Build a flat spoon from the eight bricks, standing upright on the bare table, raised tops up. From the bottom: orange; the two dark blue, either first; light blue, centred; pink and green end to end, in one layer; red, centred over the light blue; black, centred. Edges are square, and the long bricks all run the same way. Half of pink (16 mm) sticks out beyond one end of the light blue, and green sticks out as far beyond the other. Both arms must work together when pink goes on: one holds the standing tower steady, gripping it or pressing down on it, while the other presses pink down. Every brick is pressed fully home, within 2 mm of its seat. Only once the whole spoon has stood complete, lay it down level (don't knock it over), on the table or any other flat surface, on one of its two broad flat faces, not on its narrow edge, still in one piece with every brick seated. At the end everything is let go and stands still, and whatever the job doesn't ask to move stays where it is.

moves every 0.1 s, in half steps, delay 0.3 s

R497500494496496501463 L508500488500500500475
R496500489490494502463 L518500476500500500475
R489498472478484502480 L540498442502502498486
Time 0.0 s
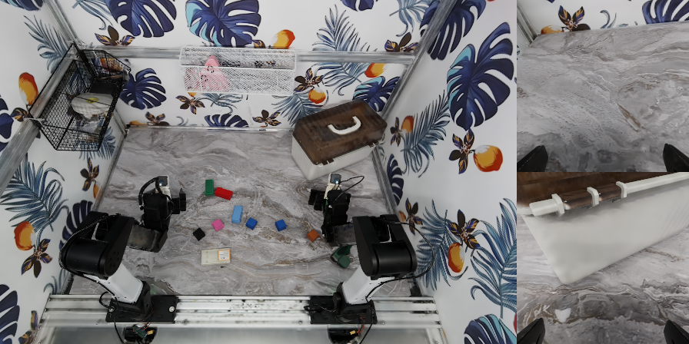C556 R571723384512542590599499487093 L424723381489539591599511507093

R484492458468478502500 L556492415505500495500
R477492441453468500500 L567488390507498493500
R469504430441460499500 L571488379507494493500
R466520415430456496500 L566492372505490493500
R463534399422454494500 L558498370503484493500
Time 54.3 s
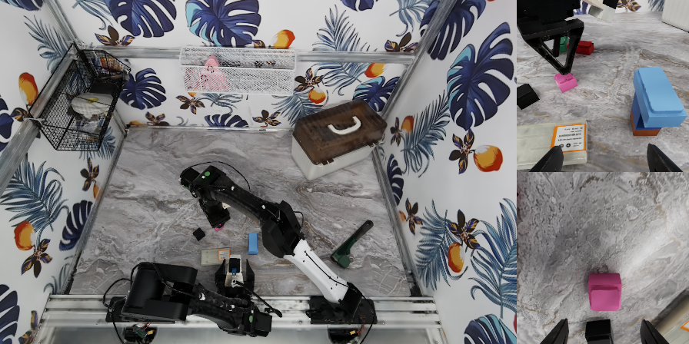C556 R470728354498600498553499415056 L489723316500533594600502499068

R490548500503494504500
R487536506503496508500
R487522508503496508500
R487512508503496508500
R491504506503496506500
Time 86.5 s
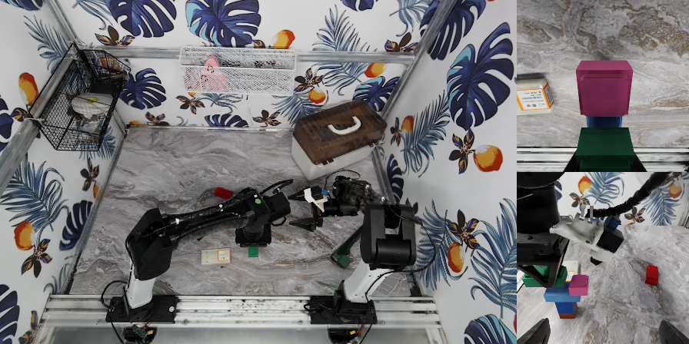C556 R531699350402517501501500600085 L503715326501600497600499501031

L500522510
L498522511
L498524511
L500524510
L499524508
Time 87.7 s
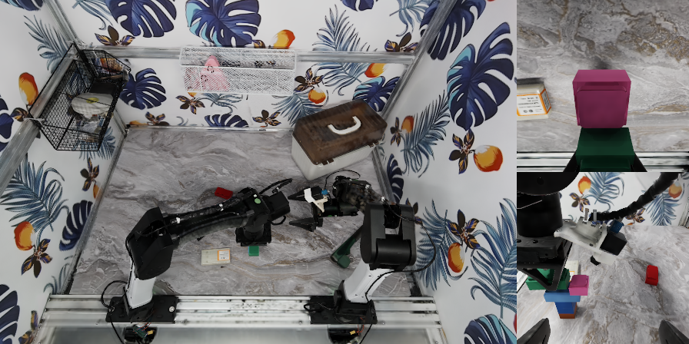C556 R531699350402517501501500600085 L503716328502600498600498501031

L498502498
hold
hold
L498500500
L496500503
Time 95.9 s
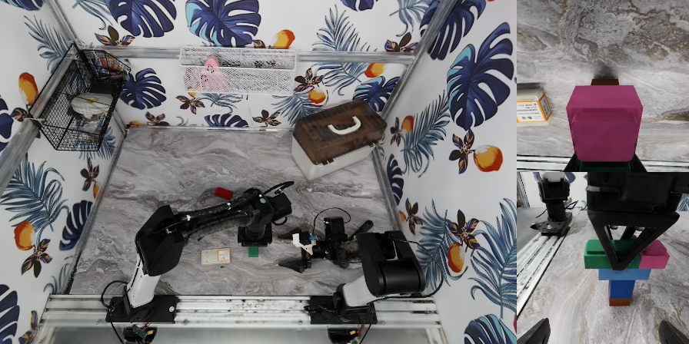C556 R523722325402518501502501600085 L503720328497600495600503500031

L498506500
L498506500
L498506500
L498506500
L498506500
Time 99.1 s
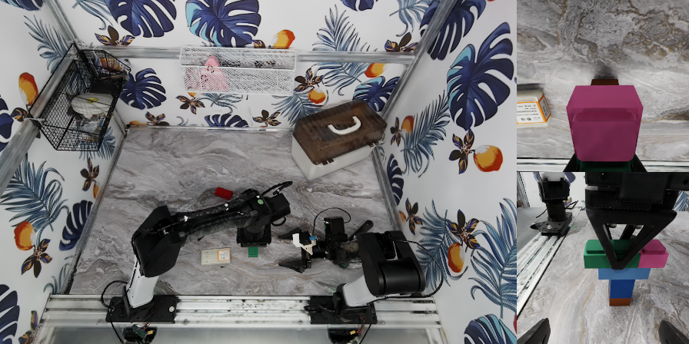C556 R523722325402518501502501600085 L503720328499600496600501500031

L498506500
L498506500
L498506500
L498506500
L498506500
L498506500
L498506500
L498506500
L498504500500500502520
L498502500500500502520
L500484500500500502513
L506462501
L506422501500500498507
L508390501499500496507
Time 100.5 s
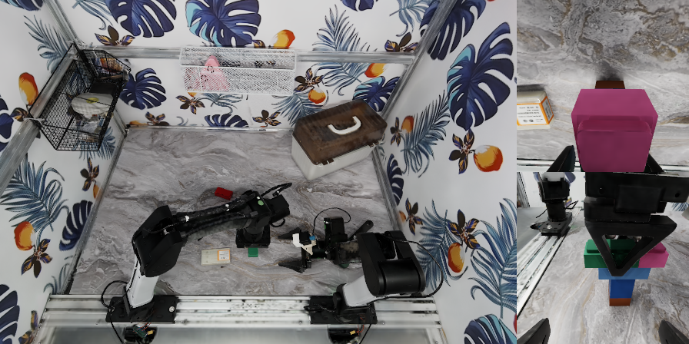C556 R523722325402518501502501600085 L501722328497600495600503500049

L499384508499494496500
L484396513498488500500
L462432535494472503500
L450458560494456503500
L442494582494442503500
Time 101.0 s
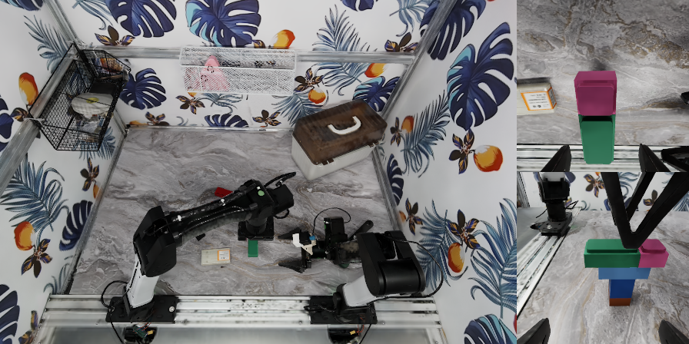C556 R523722325402518501502501600085 L504708330500600498600500501056

L442512596496432501500
L449524601500428498500
L454528606501426496500
L459532609503426493500
L461534611505426493500
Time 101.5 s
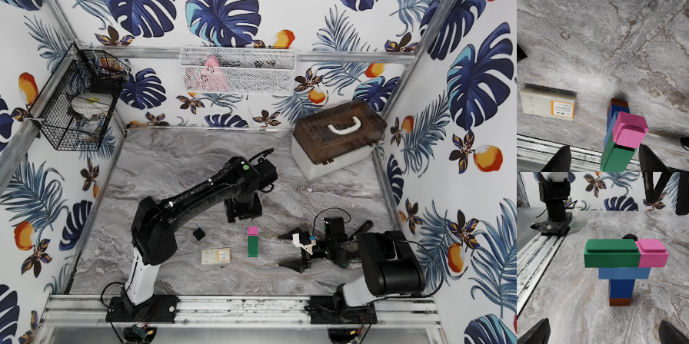C556 R523722325402518501502501600085 L493706346497600495595504531056

L464528616506426491500
L469522620510426490500
L472520613510430490500
L474524604509434492500
L481524583507446493500
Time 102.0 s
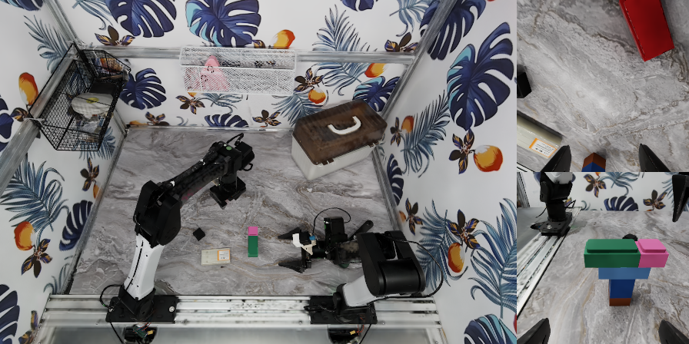C556 R523722325402518501502501600085 L480717367497600494571507570056

L488524567507454493500
L497516541505470493500
L507508527507480493500
L514494520507488493500
L515488514505492493500
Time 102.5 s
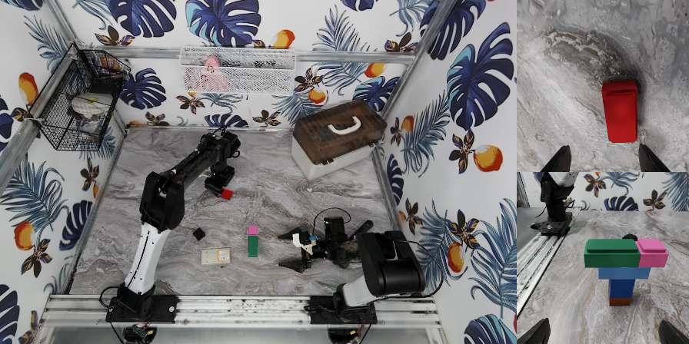C556 R523722325402518501502501600085 L473727383499600495542505590056

L512488508503494493500
L509488506503496493500
L509488506503496493500
L509488506501496496500
L509488504501496496500
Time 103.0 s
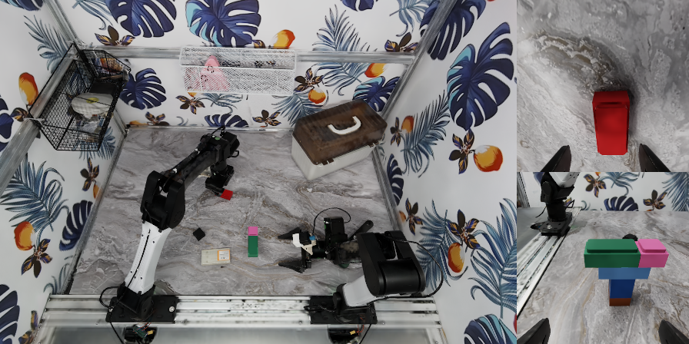C556 R523722325402518501502501600085 L473728386500600497538503593056

L507488503
L504492499
L502494498
L502494498
L500494498
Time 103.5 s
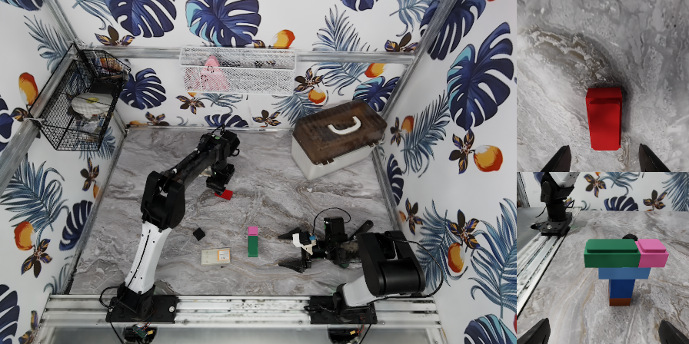C556 R523722325402518501502501600085 L474728387502600498536501593056

L500496500
L500496500
hold
hold
hold
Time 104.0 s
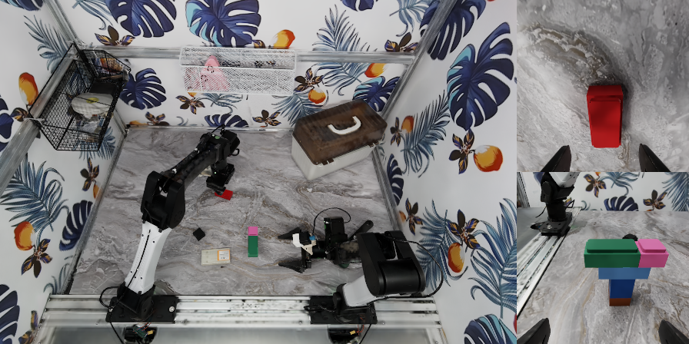C556 R523722325402518501502501600085 L474727386502600498536501593056

L500512500500498500500
L500524500500496500500
L500542500
L500556502500494500500
L503556506
L504552509
L503546508
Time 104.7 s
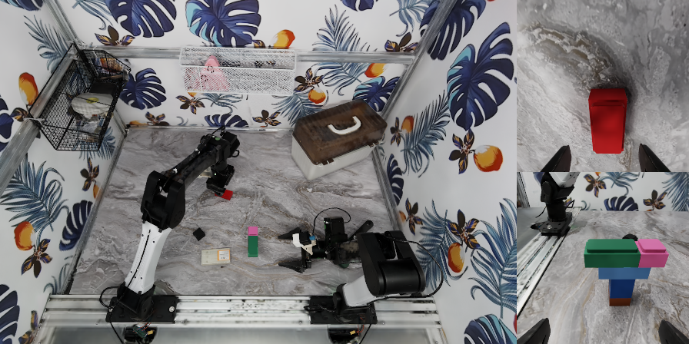C556 R523722325402518501502501600085 L474730386502600497535502594056

L503540504
L501530504
L500526502
L500524500500500500493
L500522498498500500493
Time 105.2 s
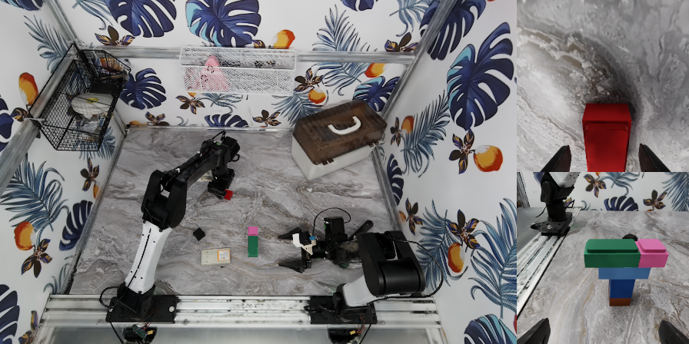C556 R523722325402518501502501600085 L474735386502600498533501594056

L500522498498500500493
L500520498
L500518498498500500476
L500512498498500500477
L500506500500500500488
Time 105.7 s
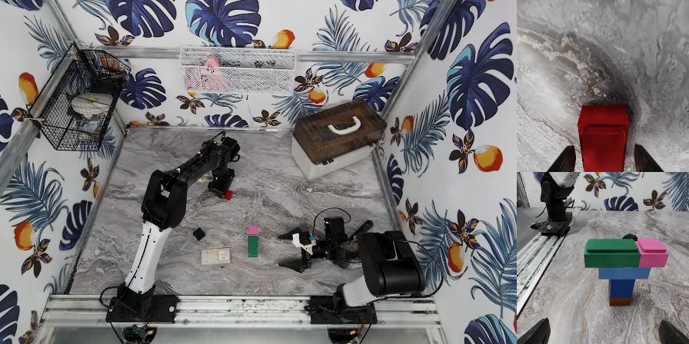C556 R523722325402518501502501600085 L474736387503600499533500594048

L500504500500500500494
L500490500500500500494
L500478500500500500494
L500448500500500500504
L500416500
L506396487500510500500
L510394466498518500500
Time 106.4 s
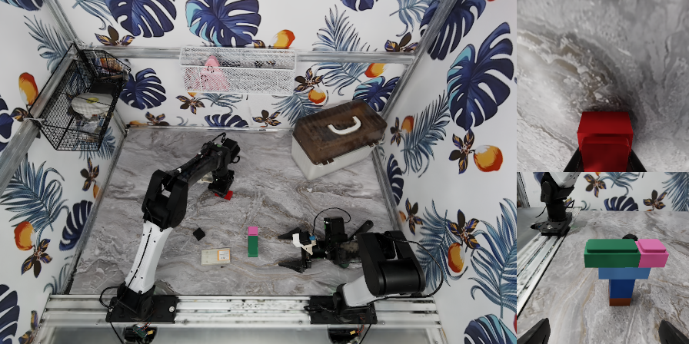C556 R523722325402518501502501600085 L474737386502600498533501594031

L520402429496538503500
L534392406498554502500
L549386391502568498500
L550394385504574497500
L544410386502576500500
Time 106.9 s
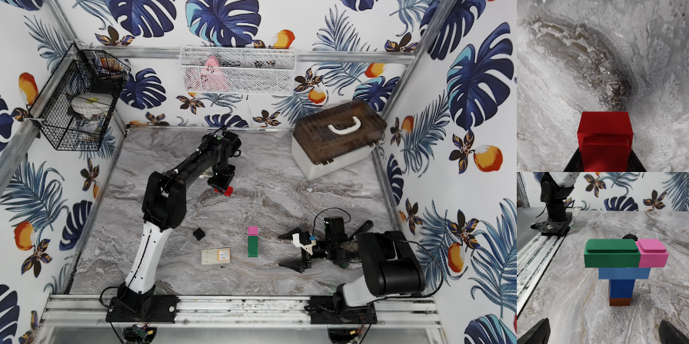C556 R523722325402518501502501600085 L476726384502600496540503592031

L539422389502578500500
L541428391502578500500
L539430389502578500500
L539434391504578497500
L537442390504580497500
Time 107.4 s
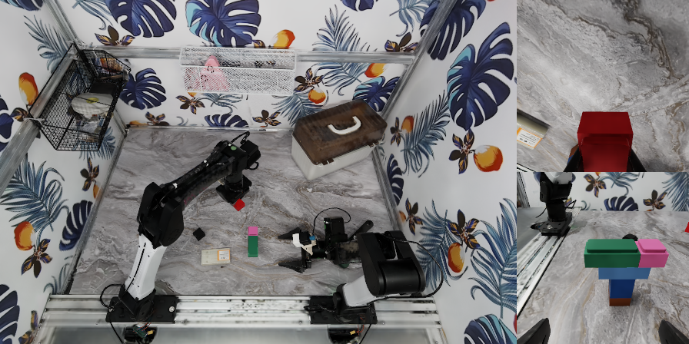C556 R523722325402518501502501600085 L488713363501600496576502565031

L532456399504574499500
L530466407504568499500
L522484429504552497500
L512498445504540497500
L509498470505524495500
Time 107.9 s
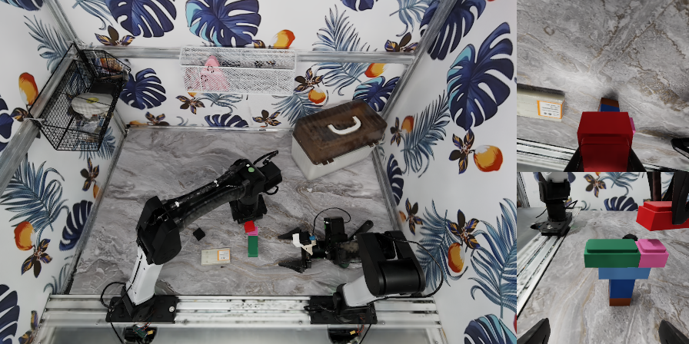C556 R523722325402518501502501600085 L499708341499600495597502523031

L508490488508514490500
L508478501508510490500
L504478501507508493500
L502478502507506493500
L502478502507506495500
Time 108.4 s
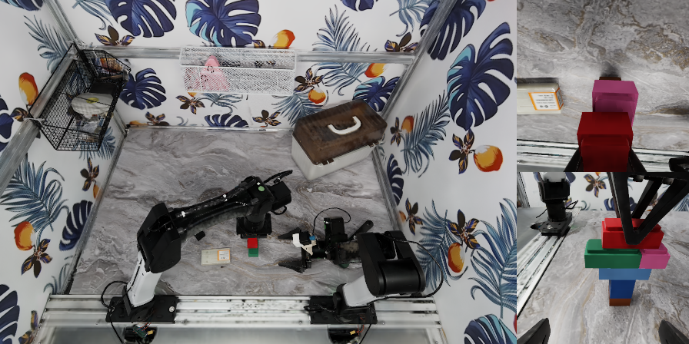C556 R523722325402518501502501600085 L502712331496600493600504504031

L500478502505506495500
L500478500505506495500
L500478500505504495500
L500478500505502495500
L500484500
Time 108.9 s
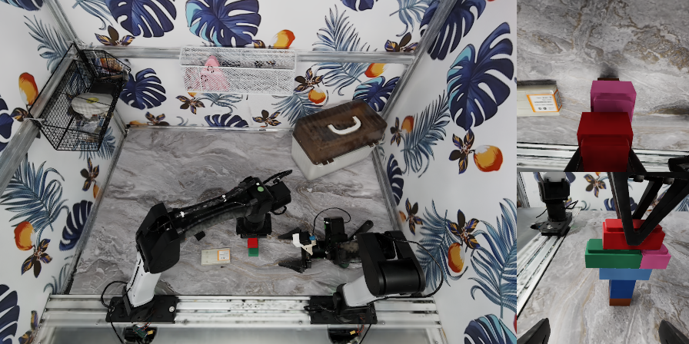C556 R523722325402518501502501600085 L502712332497600494600503503031

L498492500
hold
hold
hold
L502508498
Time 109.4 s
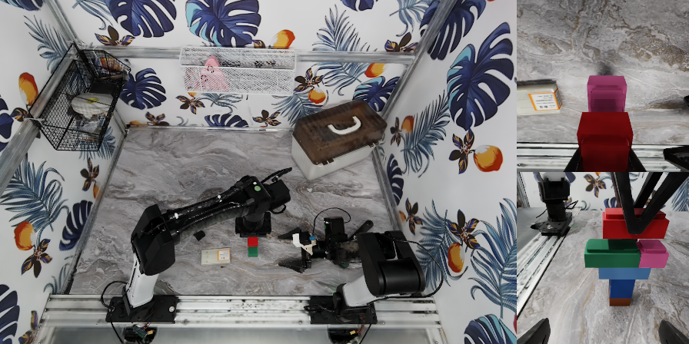C556 R523722325402518501502501600085 L502709332500600496600500501031

L503514493500502500500
L505516493
L505512495
L506504499
L504500501
L504498501
L504496501
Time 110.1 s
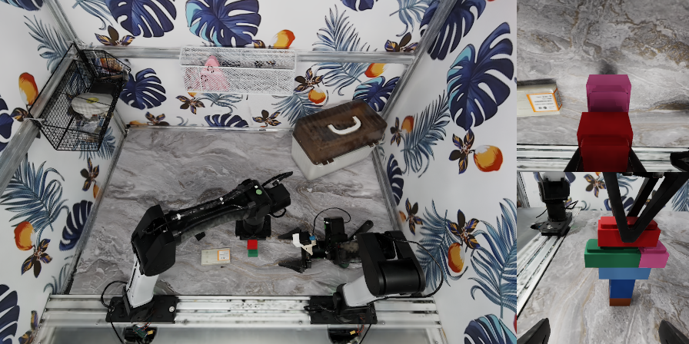C556 R523722325402518501502501600085 L502711330498600496600502500031

L504496501
L502496502
L502496502
L502496500
hold
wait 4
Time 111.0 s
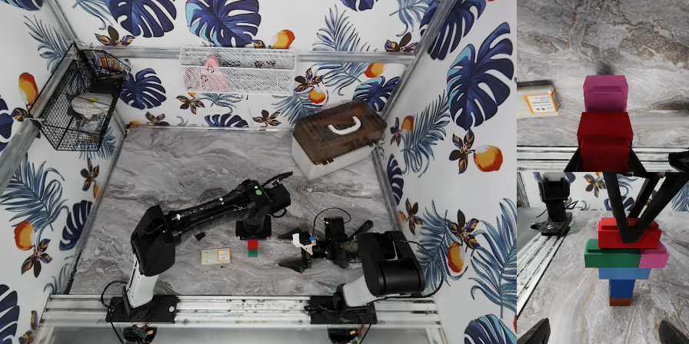C556 R523722325402518501502501600085 L502711330499600497600501500031

L500516500498500502500
L500532500495500507500
L498550498492500514500
L493570497489500518500
L491580496487500521500
L491588494486500523500
L489586494486500523500
L489586494488500523500
L489562494491500516500
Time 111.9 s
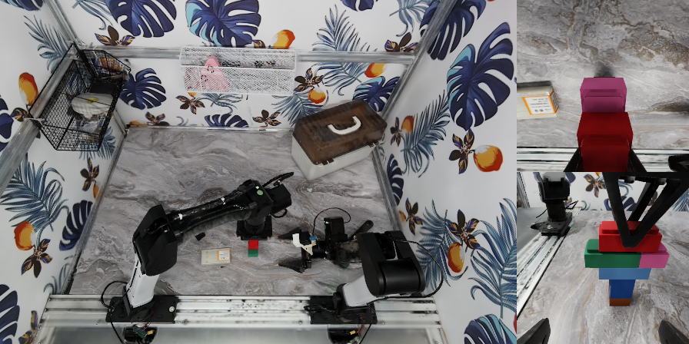C556 R523722325402518501502501600085 L503712331499600496600501500031

L493538497495500507500
L495524497497500505500
L496510499500500500500
L496512499
L496512499
L496512499
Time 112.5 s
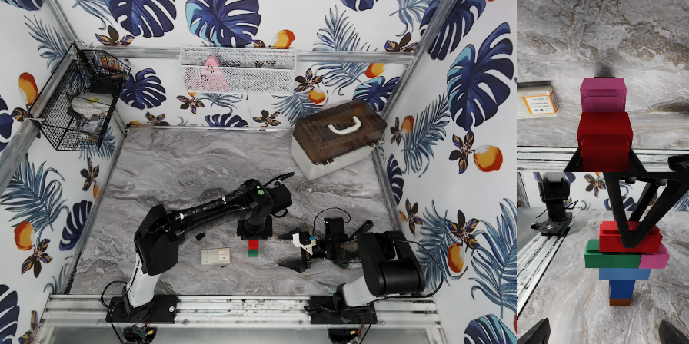C556 R523722325402518501502501600085 L503712331498600496600502500031

L496512499
L496512499
L496512499
L496512499
L496512499
L496512499
L498512498
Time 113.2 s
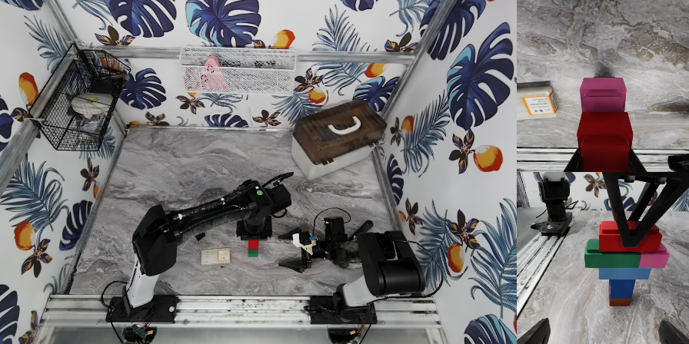C556 R523722325402518501502501600085 L503712331499600496600501500031

L498512498
L498512498
L498510498
L498510498
L498510498
L498510498
L498510498
L498492498
L498474498500500500500
L496470503
L495466507
L494468513
L495474515
L496480513
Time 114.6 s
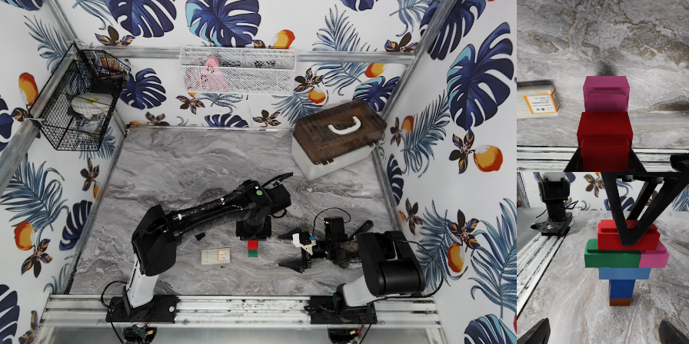C556 R523722325402518501502501600085 L502712330498600496600502500031

L498482511
L502484502
L506486497
L506486497
L504486499
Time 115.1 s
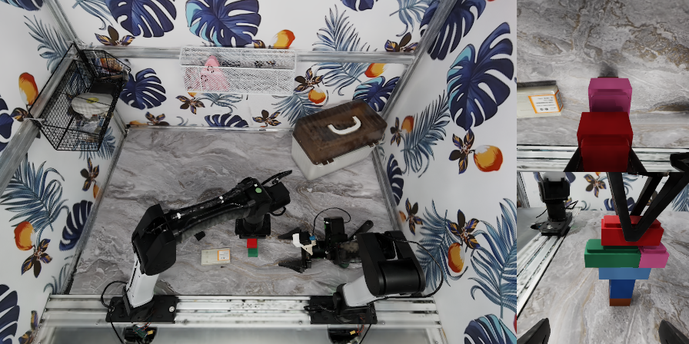C556 R523722325402518501502501600085 L502711331498600496600502500031

L502486502
L504486501
L504486501
L502486502
L502486502
L502488502
L502490500
L500492500
L500496500
hold
L502496500
hold
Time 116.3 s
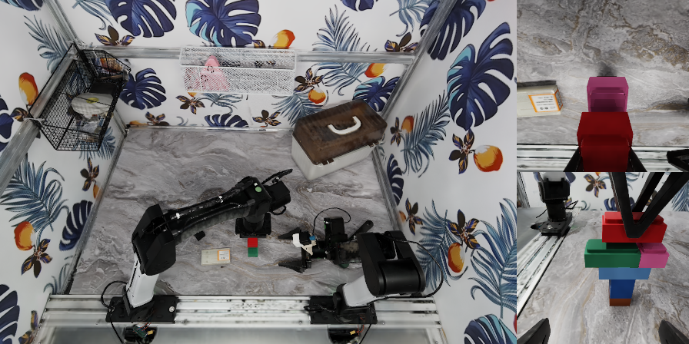C556 R523722325402518501502501600085 L502710331499600496600501500031

hold
L502502498
L503508495
L503510495502498498500
L503512495
L501510496
L502506498
L502504500
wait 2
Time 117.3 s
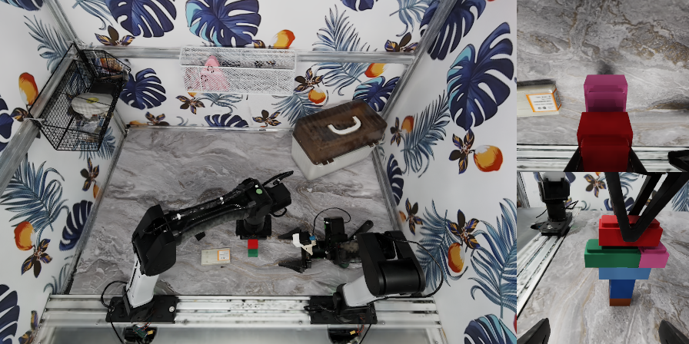C556 R523722325402518501502501600085 L502711331499600496600501500031

hold
hold
hold
hold
hold
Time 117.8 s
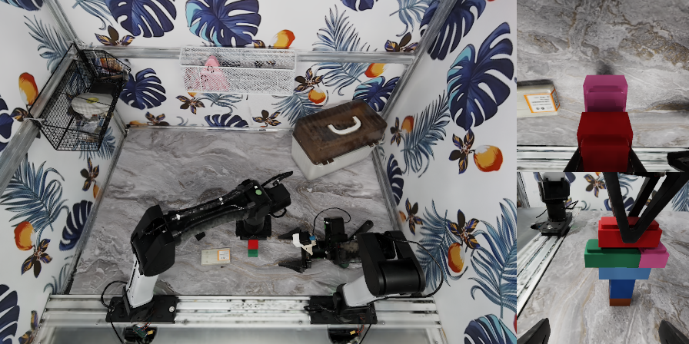C556 R523722325402518501502501600085 L502711330500600497600500501031

hold
hold
L498500498
hold
hold
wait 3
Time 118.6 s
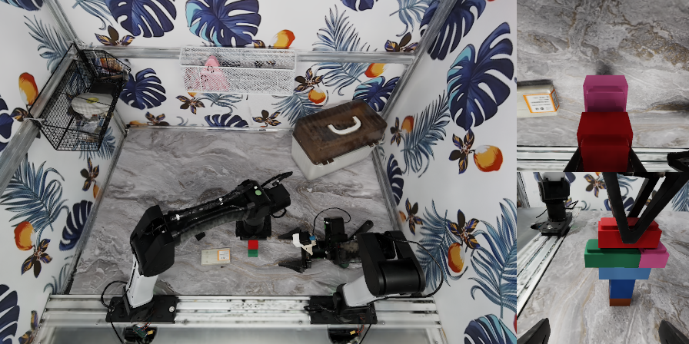C556 R523722325402518501502501600085 L502711330500600497600500501031

L500500502
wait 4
L500516500497500505500
L500530500496500509500
L498550498492500514500
L496568499489500518500
L495574497487500521500
L491586496486500523500
L491586496487500521500
L491582496487500519500
L491552496492500514500
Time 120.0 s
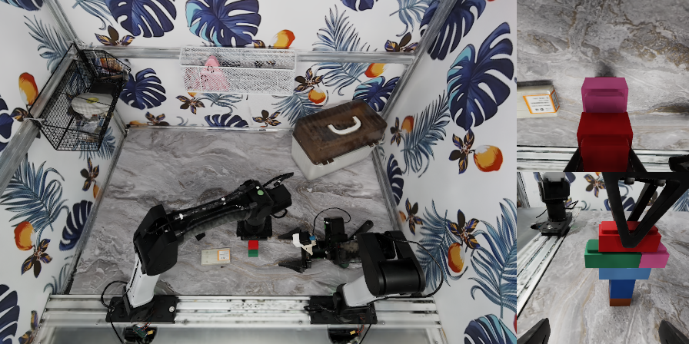C556 R523722325402518501502501600085 L503713330498600496600502501031

L493528497497500507500
L495514497498502502500
L496502499500500500500
L496502499
L496502499
L496504499
